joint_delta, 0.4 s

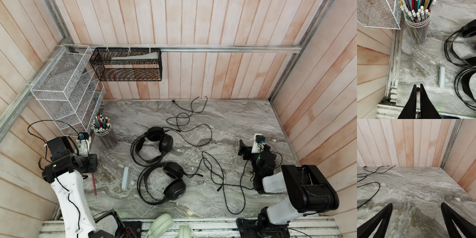R joints 0 91 11 68 3 -2, 364 -318 98, 97 -7 -21, -6 -100 3, 94. L joints 33 58 58 -60 12 27, 225 409 190, 51 9 -85, 7 -100 -6, 7. Camera -108 55 889, 62 -1 -79, -1 -100 0

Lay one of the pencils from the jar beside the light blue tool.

L507559395557505545496
